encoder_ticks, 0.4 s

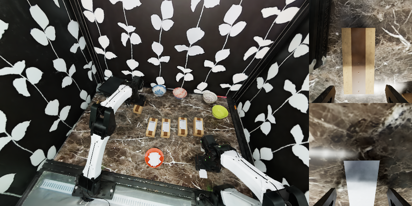R joints 16 68 30 -53 0 16, 144 -264 19, -1 -1 -100, -3 -100 1, 70. L joints -16 136 125 -61 -1 -5, 516 160 85, 30 -7 -95, -18 -98 1, 74. Camera -61 19 797, 64 2 -77, 7 -100 3
2230,2827,2395,1449,2050,2235,70,1862,3592,3474,1352,2032,1991,74

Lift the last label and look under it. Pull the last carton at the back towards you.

2230,2827,2395,1449,2050,2235,70,1864,3581,3446,1398,2021,1996,74
